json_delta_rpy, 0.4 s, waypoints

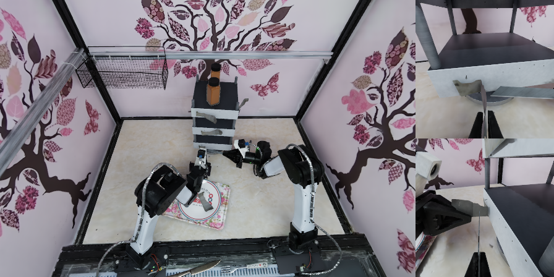R 406 -71 92, 31 95 -9, 95 -32 -2, 2. L 407 36 81, 94 -30 -15, -31 -95 -1, 6. Camera -112 80 870, 62 -7 -78, -9 -100 2

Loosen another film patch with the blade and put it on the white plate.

{"right": {"position": {"x": -9.9, "y": -39.1, "z": 13.5}, "rotation": {"roll": 0.4, "pitch": -0.9, "yaw": 0.5}, "grip": 0.00}, "left": {"position": {"x": -1.1, "y": 1.6, "z": 17.8}, "rotation": {"roll": -1.1, "pitch": -1.7, "yaw": -0.4}, "grip": 0.00}}
